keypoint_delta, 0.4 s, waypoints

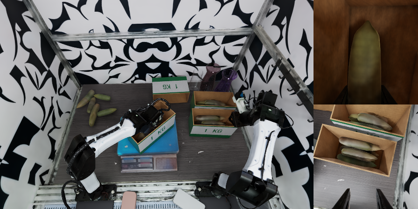R 365 688 394, -10 87 48, 98 0 19, 36. L -52 824 407, 11 93 36, 70 18 -69, 41. Camera 959, -1 82 57, 100 1 0

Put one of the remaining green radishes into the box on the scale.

R500500500495500498504501500 L497502498509504485489500507
